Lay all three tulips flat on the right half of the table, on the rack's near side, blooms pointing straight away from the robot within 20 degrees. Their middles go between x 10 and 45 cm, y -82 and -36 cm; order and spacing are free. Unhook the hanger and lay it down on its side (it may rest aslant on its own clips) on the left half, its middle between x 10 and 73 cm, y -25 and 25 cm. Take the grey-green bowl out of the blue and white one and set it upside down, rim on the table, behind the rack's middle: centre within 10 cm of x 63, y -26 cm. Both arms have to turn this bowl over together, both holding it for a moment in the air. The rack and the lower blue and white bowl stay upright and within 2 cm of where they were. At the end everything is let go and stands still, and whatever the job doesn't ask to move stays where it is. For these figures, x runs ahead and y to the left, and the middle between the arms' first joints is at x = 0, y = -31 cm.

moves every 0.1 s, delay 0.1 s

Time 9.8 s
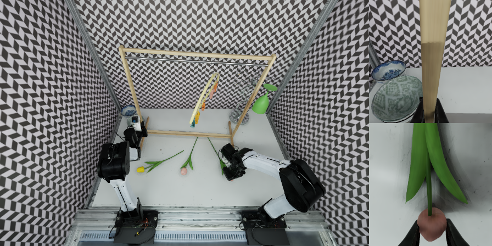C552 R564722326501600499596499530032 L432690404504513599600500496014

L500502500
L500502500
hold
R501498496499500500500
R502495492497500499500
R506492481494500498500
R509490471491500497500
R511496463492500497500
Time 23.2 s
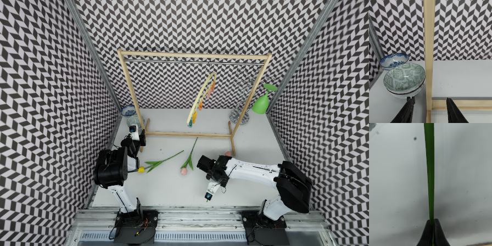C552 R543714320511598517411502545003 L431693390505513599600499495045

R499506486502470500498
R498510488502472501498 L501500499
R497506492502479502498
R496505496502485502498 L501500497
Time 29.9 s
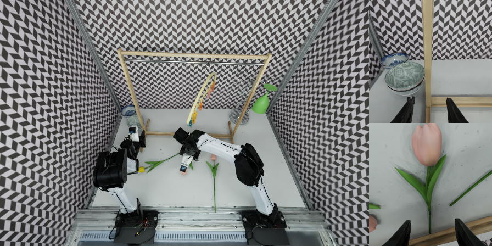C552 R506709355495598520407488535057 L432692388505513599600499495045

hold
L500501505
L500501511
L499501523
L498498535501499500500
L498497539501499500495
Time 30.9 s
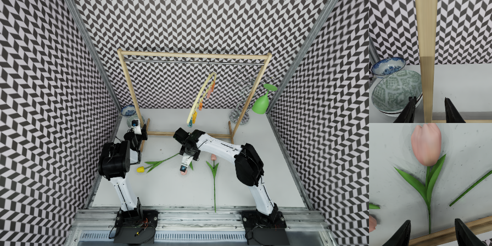C552 R506710355495598520407488536057 L432695402505513599600499495038

R485512465499501499500 L499500508499499500495
R481511460 L499499505499500500495
R481511464 L499499504500500500495
R486512472502503501500 L499498504500500500495
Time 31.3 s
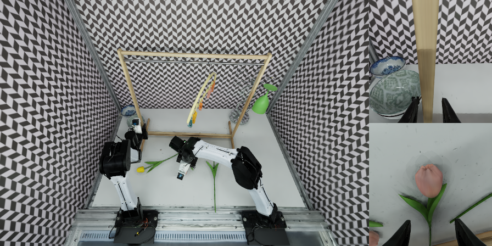C552 R501715343496598518407490534057 L432695403504514599600499496032

R492510482502503501500 L499498504500500500495
R495510489503503501500 L498498504500500500495
R495510494503502501500 L499500503500500500495
R496511495503502501500 L500501501499500500495
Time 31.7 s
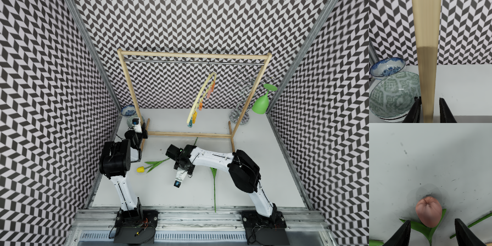C552 R499720338495598518407489536057 L432694404504513599600499496025

R497508497503501500500 L500502500499500500495
R499508498 L500500500500500500495
R500508499 L500498500500500500495
R501508499 L500498500501500500495
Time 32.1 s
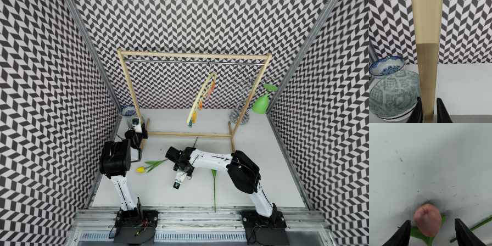C552 R498721337494598518408487536057 L432695404504514599600499496018

R501507498 L500498500501500500495
R501506498 L500498500501500500495
R502506498 L500498500501500500495
R502506497501500498495 L500496500501500500495
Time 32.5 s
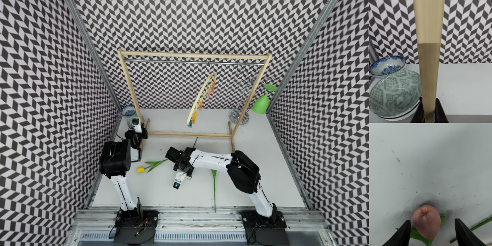C552 R498721337493598519408487537057 L432695404504515599600499496013

R502506497501500497495 L500493500501500500495
R502506497501500498495 L500491500501500500495
R502504498501500498495 L500488500501500500508
R501501500500500499495 L500487500
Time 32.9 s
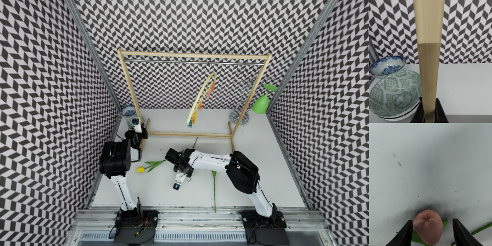C552 R498723336495598520408488536050 L432695404504515599600499496013

R500499502500501500495 L500486500
R500499502500500501495 L500486500
R499498502500500501495 L500486500
R499497502500500501495 L500486500
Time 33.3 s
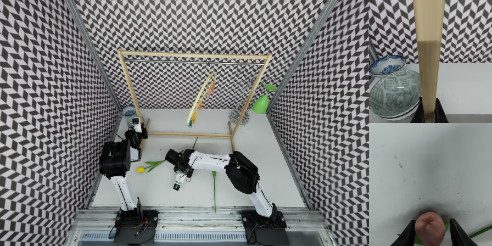C552 R498723336495598520408488536043 L432695404504516599600499496013

R500498501500500500495 L500486500
R499498501500500501495 L500486500
R499498501500500501495 L500486501503500500500
R499498501500500500495 L499486501504500500500
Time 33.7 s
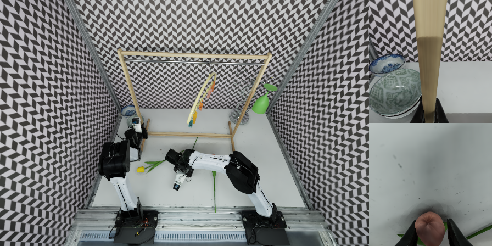C552 R498723337495598520408488536035 L432695403504518598600499496013

R499498501500500501495 L499487502504500500500
R499498500500500501495 L500487502505500500500
R499498500500500500495 L500488502505500500500
R499498500500500500495 L500488502505500500500
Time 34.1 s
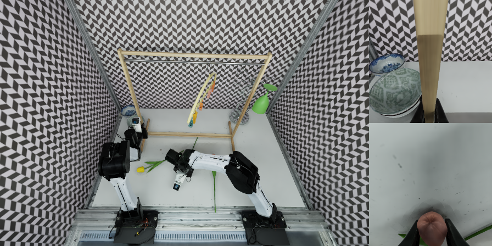C552 R498723337495598520408488536032 L432695403504518598600499496013

R499498501500500500495 L499488502505500500500
R500498500500500500508 L500488502504500500500
L500488502504500500500
L500489502504500500500
